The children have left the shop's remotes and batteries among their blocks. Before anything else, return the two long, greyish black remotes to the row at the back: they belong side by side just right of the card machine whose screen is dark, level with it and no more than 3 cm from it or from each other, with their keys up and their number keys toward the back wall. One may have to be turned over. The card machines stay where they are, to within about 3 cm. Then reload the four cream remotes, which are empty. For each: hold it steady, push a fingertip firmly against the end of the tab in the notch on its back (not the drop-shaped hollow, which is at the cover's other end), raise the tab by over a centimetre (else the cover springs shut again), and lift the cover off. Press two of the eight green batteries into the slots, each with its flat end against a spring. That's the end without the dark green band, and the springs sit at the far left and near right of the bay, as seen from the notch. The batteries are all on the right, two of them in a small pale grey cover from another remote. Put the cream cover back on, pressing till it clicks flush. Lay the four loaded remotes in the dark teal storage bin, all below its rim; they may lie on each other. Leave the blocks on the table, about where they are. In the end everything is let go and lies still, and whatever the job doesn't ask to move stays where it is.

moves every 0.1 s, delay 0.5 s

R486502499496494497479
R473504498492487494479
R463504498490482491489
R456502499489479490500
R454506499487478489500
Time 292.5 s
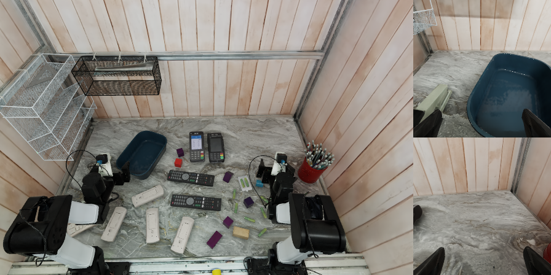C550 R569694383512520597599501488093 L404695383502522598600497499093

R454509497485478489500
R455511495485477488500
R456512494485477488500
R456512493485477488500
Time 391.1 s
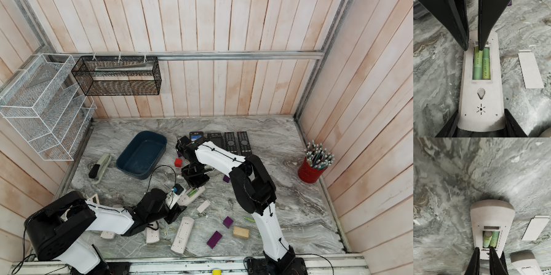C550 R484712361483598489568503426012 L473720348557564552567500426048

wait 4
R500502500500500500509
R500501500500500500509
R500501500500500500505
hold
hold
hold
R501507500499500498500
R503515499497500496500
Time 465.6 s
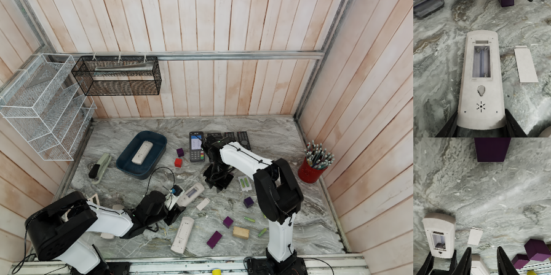C550 R509708357487598488585505448030 L472721348556563554569500428048

R539506510504465495500
R534507509504465495500
R522506505503473496500
R518508504503480496500
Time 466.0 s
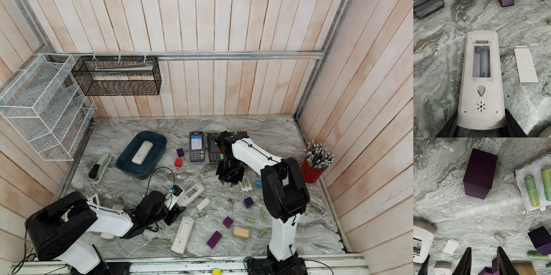C550 R522708363492599491596505473030 L472721348556563554569500428048

R516509505502486497500
R513508504501491498500
R509512503501493498500
R505516500500495498500
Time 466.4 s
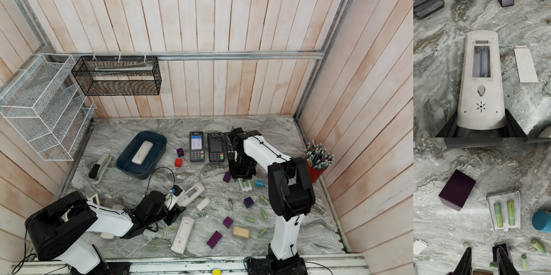C550 R534709367497600494600503501030 L472721348556563554569500428048

R503519499500495498500
R503519499500496498500
R503519500500496498500
R503519500500497498500
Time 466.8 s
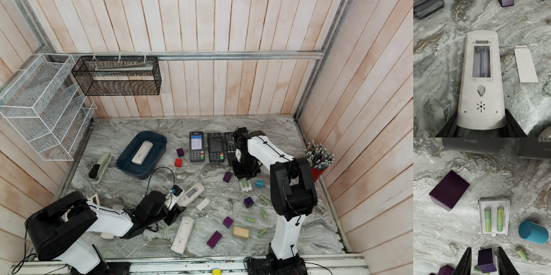C550 R538709369498600496599502514030 L472721348556563554569500428048

R503519500499497498500
R502518499499497497500
R502517499498498497500
R503516497498498497500
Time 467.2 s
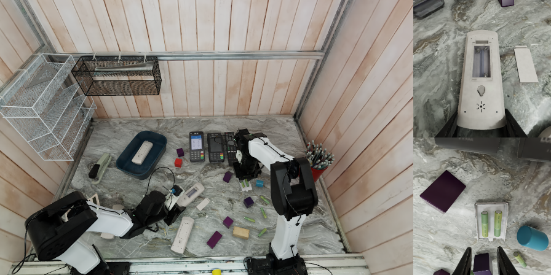C550 R539712369498600497599502516030 L472721348556563554569500428048

R503515497497498497500
R503515496497498497500
R503515496497498498500
R503513496497499498500
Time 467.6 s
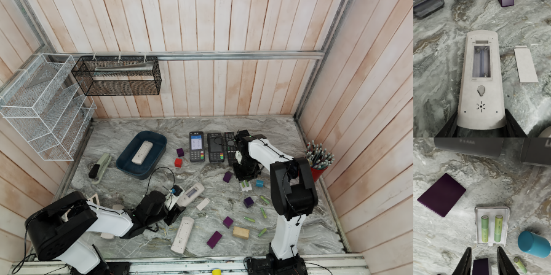C550 R539713370498600499598502518030 L472721348556563554569500428048

R502509497
R501503500
hold
hold
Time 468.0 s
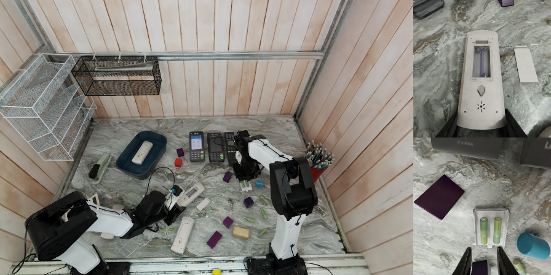C550 R539714370499600499598501518030 L472721348556563554569500428048

hold
hold
R500500500500500500494
R500500500500500500494
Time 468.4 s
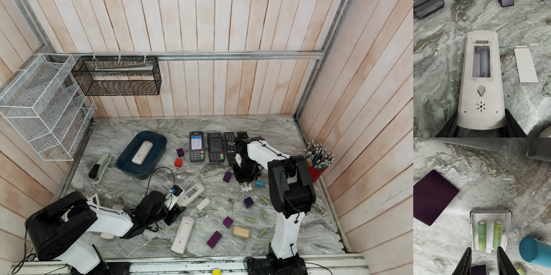C550 R540717369501600496598500519030 L472721348556563554569500428048

R500500500500500500488
R500500500500500500489
R500500500500500500493
hold
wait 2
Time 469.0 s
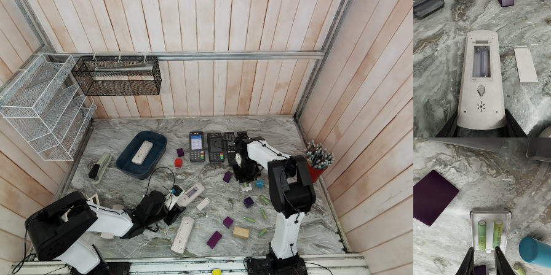C550 R540717369501600497598500519023 L472721348556563554569500428048

hold
R499503499
R499506498
R498508498
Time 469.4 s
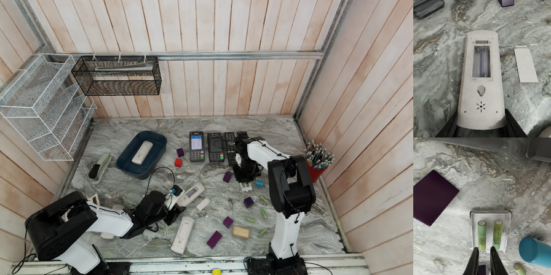C550 R540717369501600497598500519014 L472721348556563554569500428048

R498509498
R497509500
R497509500
R497506500
R497503500
R497501500
R497501500
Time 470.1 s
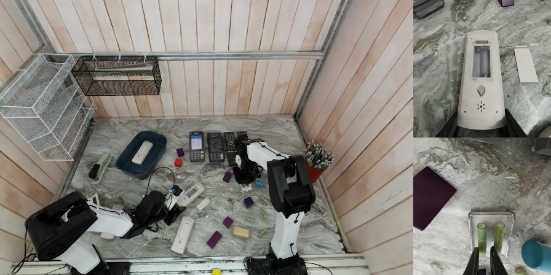C550 R540719368501600496598500519014 L472721348556563554569500428048

R497501499
R497501499
R498500499
hold
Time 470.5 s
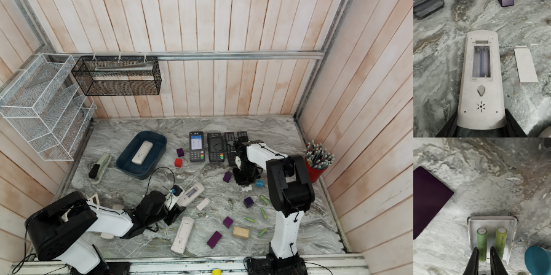C550 R540721368501600496598500519014 L472721348556563554569500428048

hold
hold
R500500500499500500495
R500500500499500500495
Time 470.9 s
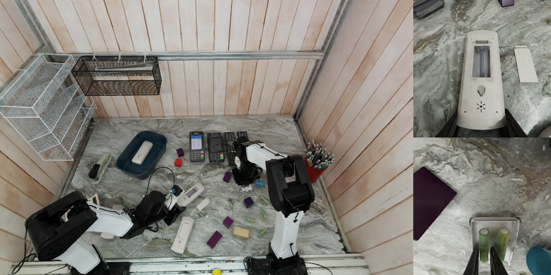C550 R539721368501600497598500520014 L472721348556563554569500428048

R500500500499500500495
hold
hold
hold
R497479500499503501500
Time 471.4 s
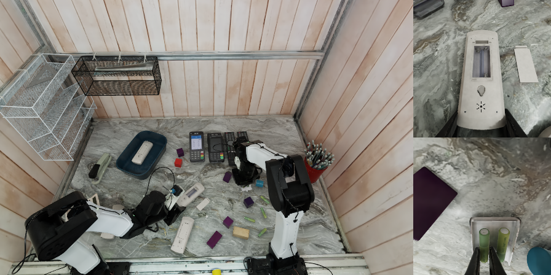C550 R539721368501600496598500520011 L472721348556563554569500428048

R495459499499506501500
R488448498499512503500
R483446494498516503500
R473455487497520504500
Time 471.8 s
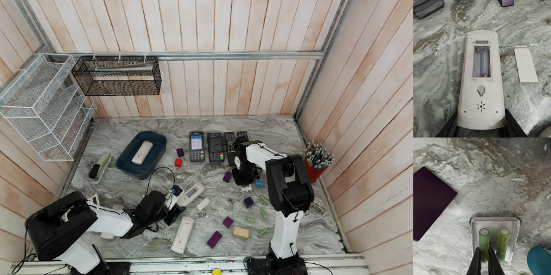C550 R539721368501600496598500520009 L472721348556563554569500428048

R465464484496523505500
R458476482495524506500
R455483483496525506500
R461488487497522505500
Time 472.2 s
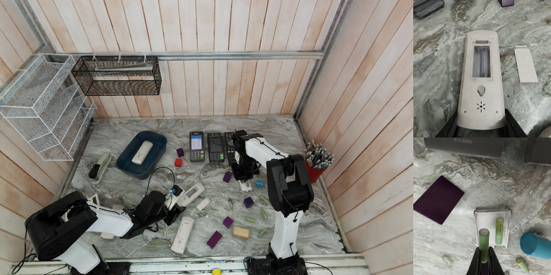C550 R538713370501600495599500513009 L472721348556563554569500428048

R460492489497522505500
R459494491497523505500
R461496493497521505500
R458496492496522505500
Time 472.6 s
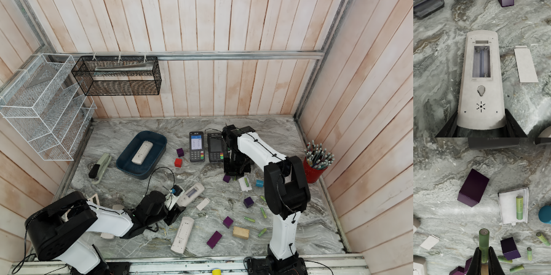C550 R526704367497600492600503495009 L472721348556563554569500428048

R456496494497523505500
R459496495498521505500
R458496494498521505500
R456496495497523505500
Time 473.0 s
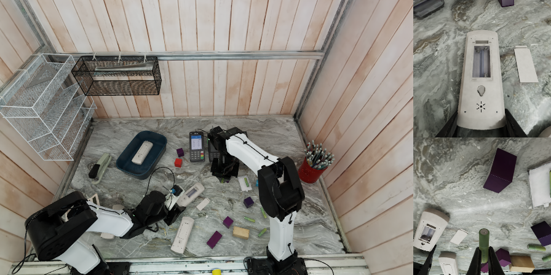C550 R514703362492599490597505476009 L472721348556563554569500428048

R460496497498521505500
R460498497498521506500
R463500496498521505500
R468499499499518505500
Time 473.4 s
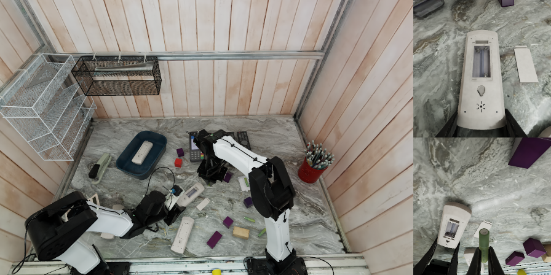C550 R501703359489599488591506459009 L472721348556563554569500428048

R475500501499513505500
R482501502500510504500
R488506503500508503500
R491509502499506502500
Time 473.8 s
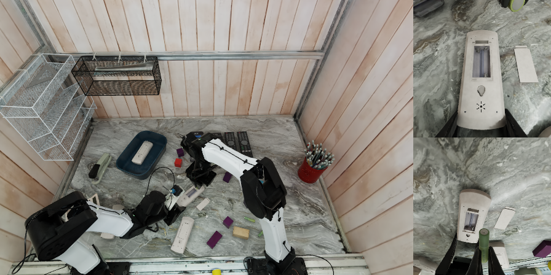C550 R489704356484598488582506443009 L472721348556563554569500428048

R493511501499504501500
R496512500498503501500
R497512499
R498511498498502501500
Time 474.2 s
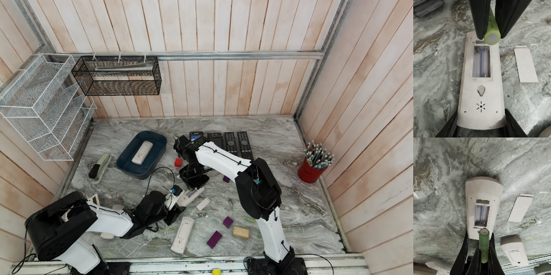C550 R483705355481598489574506433009 L472721348556563554569500428048

R498510498
R497510499498502500500
R498508499
R498505499
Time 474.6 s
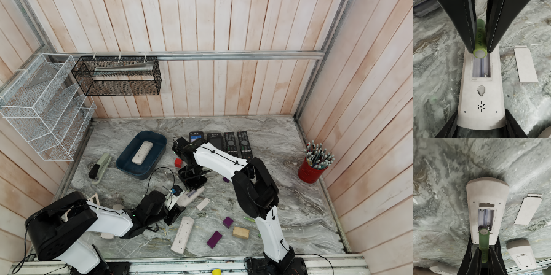C550 R481708356481598489571505429009 L472721348556563554569500428048

R497501499
R497499499
R497499499
R498499499
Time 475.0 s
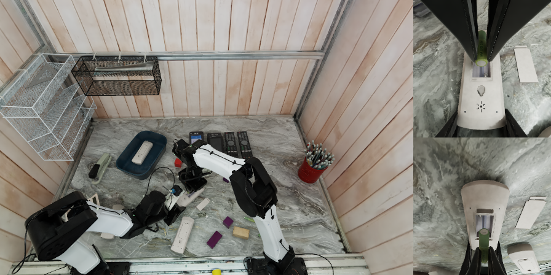C550 R481711356482597487569503428009 L472721348556563554569500428048

hold
hold
hold
hold
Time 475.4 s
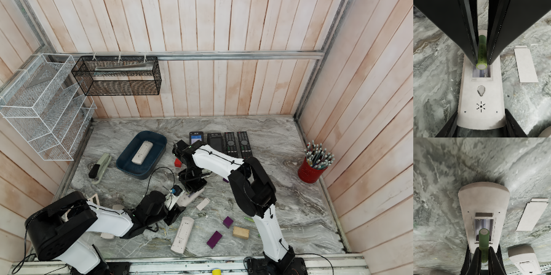C550 R481712356482597487569503428009 L472721348556563554569500428048

hold
hold
hold
hold
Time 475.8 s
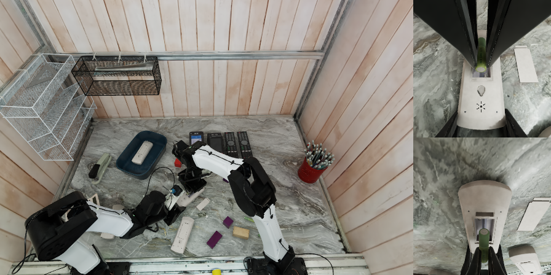C550 R481713355481597486569503428009 L472721348556563554569500428048

R501502499499500500500
R501505499
R501505499
R501507499498500500500
R502508500497500499500
R502509499497500499500
R502509500
R503509500
R503509501
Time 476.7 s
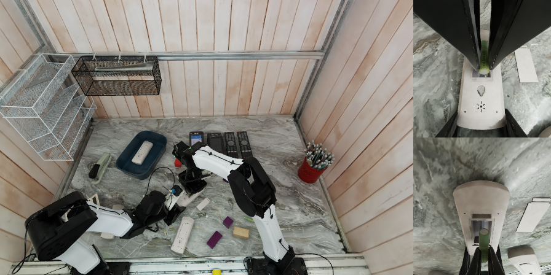C550 R481714355481597485569502428009 L472721348556563554569500428048

R503509501
R506509502
R508509503
R507508502
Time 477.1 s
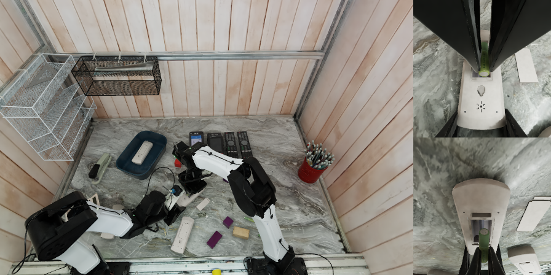C550 R481714354481597485569502428009 L472721348556563554569500428048

R506507502
R505506501
R504506501
R503506500
R503505501
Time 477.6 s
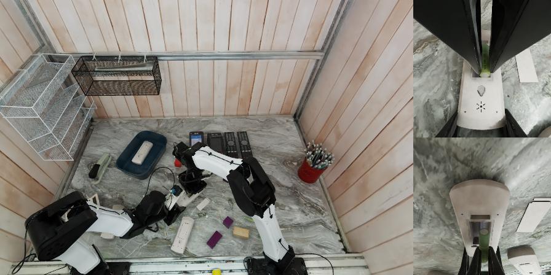C550 R481714354481597484569501427009 L472721348556563554569500428048

R503505500
R502503500
R501502500
hold
hold
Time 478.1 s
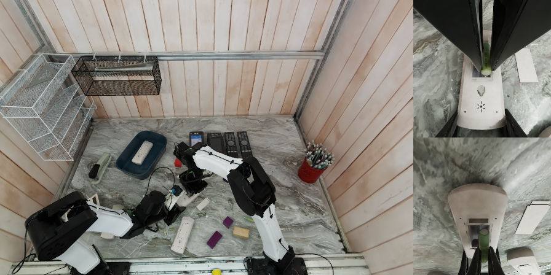C550 R482715354481597484569501427009 L472721348556563554569500428048

hold
hold
hold
R501500500500500500504
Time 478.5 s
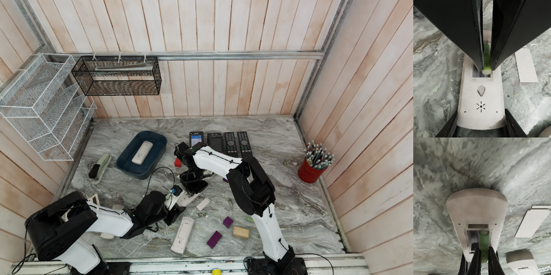C550 R482716355482597483569500428009 L472721348557563554569500428048

hold
hold
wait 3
R501500497501500498500
R502500494503500497500
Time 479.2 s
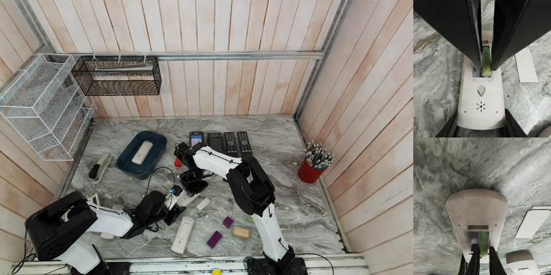C550 R482716355482597483569500428012 L472721348557563554569500428048

R502500494502500497500
R502500495502501497500
R502491497502501497500
R502481497502501497500
R501481497
R501482498
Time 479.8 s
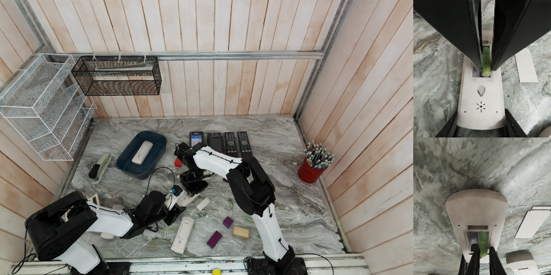C550 R482716354482597483569500428012 L472721348557563554569500428048

R497486501503501500500
R492488505505501502500
R489490507507501504500
R489490507506501504500
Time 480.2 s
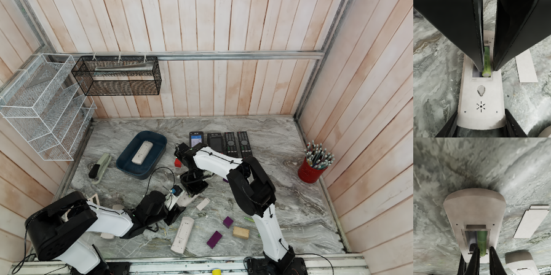C550 R483716354483597483569500428012 L472721348557563554569500428048

R491490507506501503500
R493489505505501502500
R493489505505501502500
R494489505505501502500
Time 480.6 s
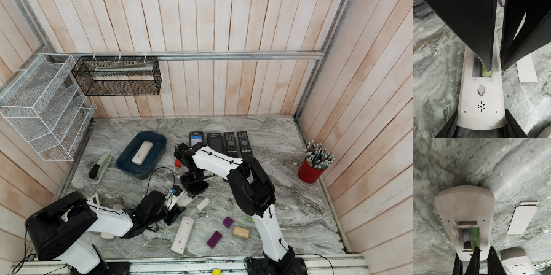C550 R484715353485597481569497428012 L472721348557563554569500428048

R494489505505501502500
R494489505505501502500
R495490504504500502500
R497491504503500502500
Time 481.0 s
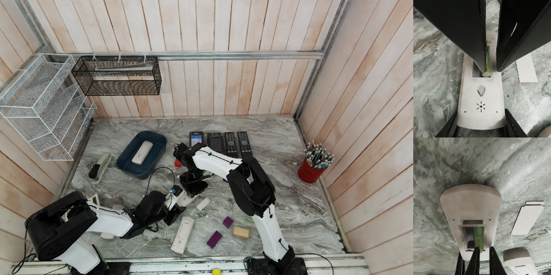C550 R483715353484597482569499428012 L472721348557563554569500428048

R498494503
R499497502
hold
hold
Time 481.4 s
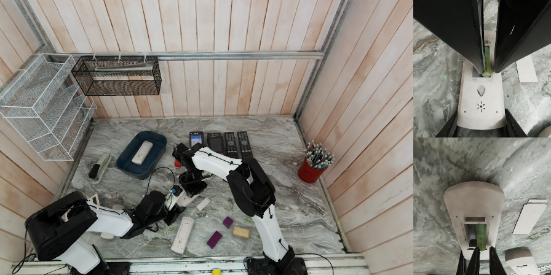C550 R482715353483597485569500428012 L472721348557563554569500428048

hold
R500500501500500500495
R500500501500500500495
R500500500500500500494
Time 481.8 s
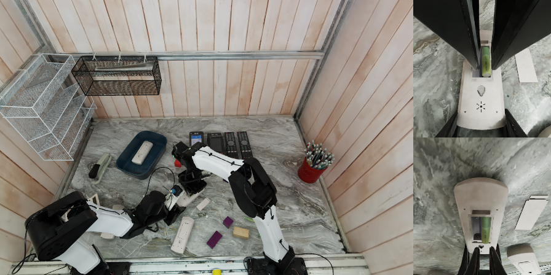C550 R481713354482597487569503428012 L472721348557563554569500428048

R501501500500500500495
hold
hold
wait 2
R502504499499500499504
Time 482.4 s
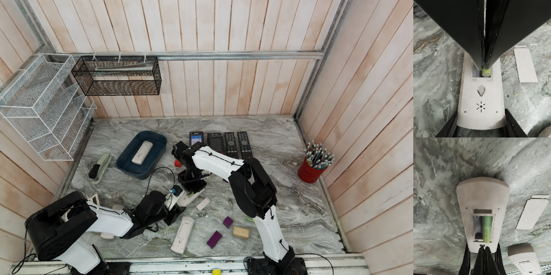C550 R481712354482597487569503428001 L472721348557563554569500428048

R502507499498500498500
R502510499498500497500
R503513498497500496500
R503515498497500496500
R503515498497500496500
R503515498497500496500
R503515498497500496500
R503515498497500496500
R503515498497500497500
R502512498497500497500
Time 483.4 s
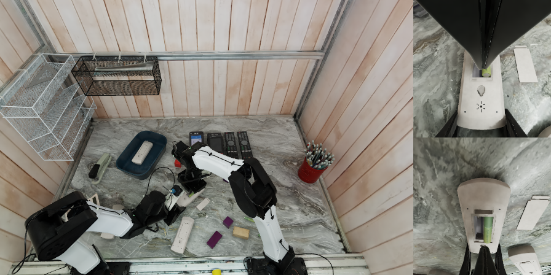C550 R481712355482598488569504428000 L472721348557563554569500428048

R501506499
R501503499
R501503499
R501503499
R501503499
R501503499
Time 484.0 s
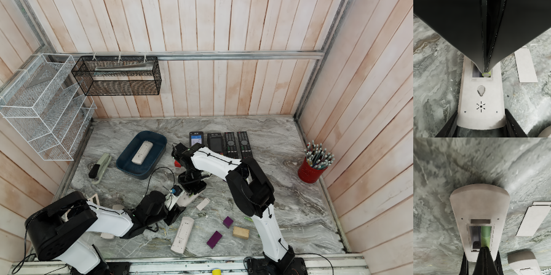C550 R481715354484598486569501428000 L472721348557563554569500428048

R501502499
R501502499
R501502499
R501502499
R501502499
R503508498499500498500
R505513496498500497500
R508520494497500495500
R512526492495500493500
R514532491494500491500
R517538489493500489500
R519541487493500488500
R521544486492500487500
R519538488494500488500
R518536489494500489500
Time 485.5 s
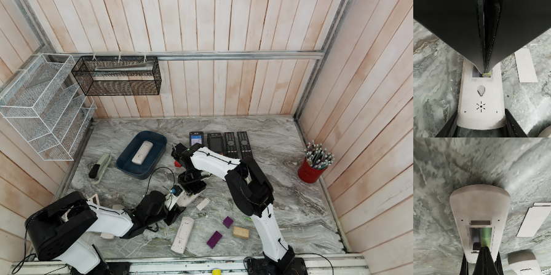C550 R481716354485598485569500428000 L472721348557563554569500428048

R511521493497500494500
R505506498500500498500
R503486499501500500500
R502466499502500501500
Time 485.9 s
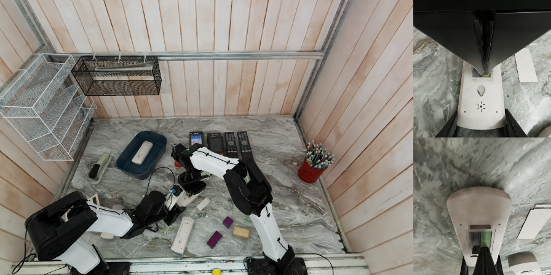C550 R481717354485598484569498428000 L472721348557563554569500428048

R507455497
R511446495502501502500
R522450490503501503500
R532454484503501504500
R537462482503501504500
R540472481502500504500
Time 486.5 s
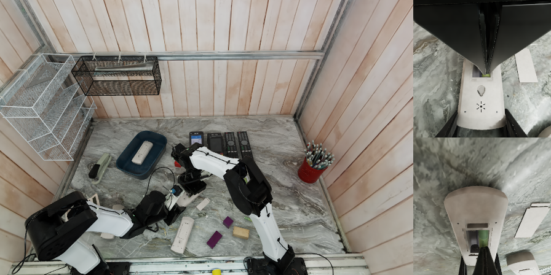C550 R482716354487598483569496428000 L472721348557563554569500428048

R538479482503499504500
R538482481503499504500
R525482488504499506500
R524482489505499506500
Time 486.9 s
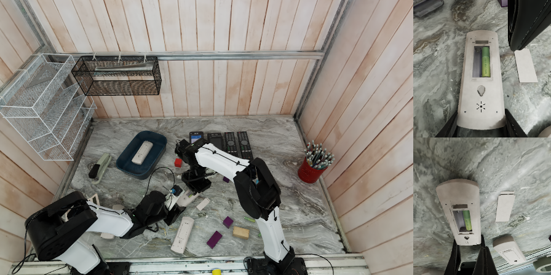C550 R488707350487598482568496427000 L472721348557563554569500428048

R527484488505498506500
R534485483505499506500
R526484488505499506500
R525485488505498506500
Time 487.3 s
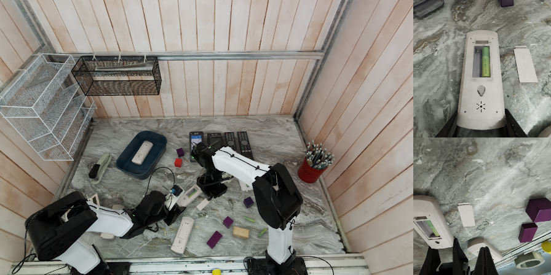C550 R503704343488597480566492425000 L472721348557563554569500428048

R527487486504498506500
R535489480503498505500
R527488485504498505500
R526487484504497505500
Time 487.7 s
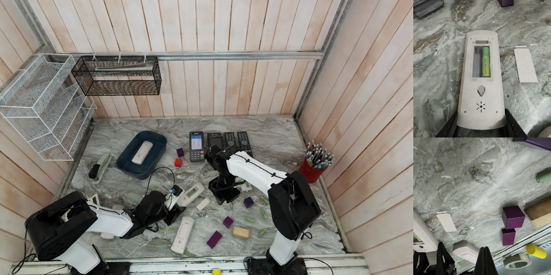C550 R513703339487597480565493424000 L472721348557563554569500428048

R529490482503497504500
R536491477502497504500
R528490481503497504500
R528492481503496503500
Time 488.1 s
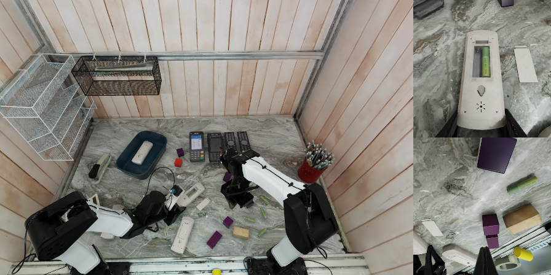C550 R524703335485597481563495423000 L472721348557563554569500428048

R530494480503496503500
R537496477502497503500
R529495481502496502500
R524503483503494502500
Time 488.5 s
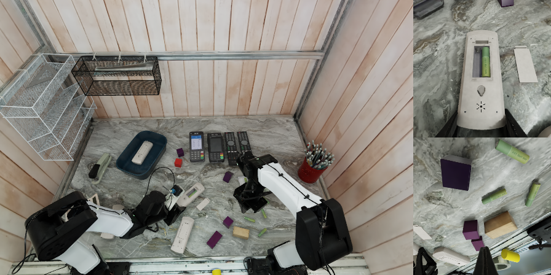C550 R535702330483597482562496422000 L472721348557563554569500428048

R521510484503494502500
R516510487503495501500
R510512495506495501500
R504513502507494501500
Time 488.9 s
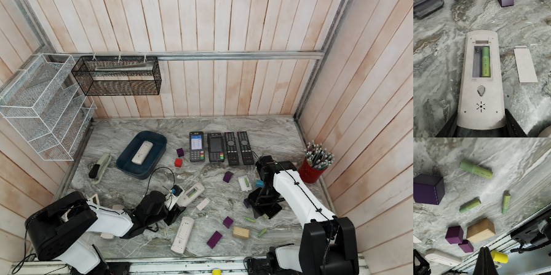C550 R545702325481596482560497420000 L472721348557563554569500428048

R503515503507496501500
R503513505507498500500
R502512506507498500500
R502510506506499500500
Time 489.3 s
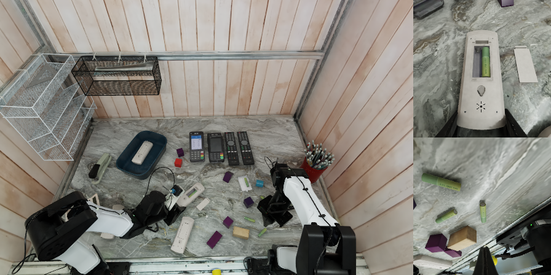C550 R552706319480595478560494420000 L472721348557563554569500428048

R502508506506499500500
R502507505506499500500
R502506504506499500500
R502506504505499500500
